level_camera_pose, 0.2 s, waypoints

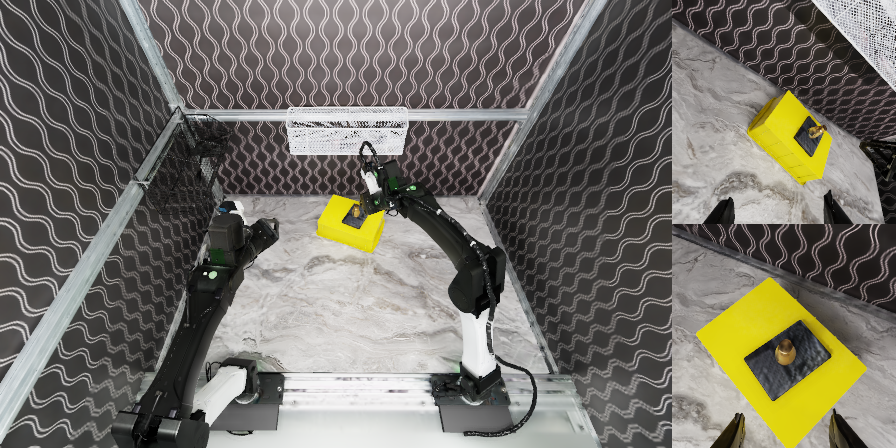R 104 666 629, -29 72 63, 91 0 41, 49. L -183 592 461, 24 44 87, 76 -64 12, 50. Camera 902, 0 78 62, 100 0 0
R526666407471572563591500541049 L454648365524544587576436512050

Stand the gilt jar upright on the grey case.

R526665407471571564591500541050
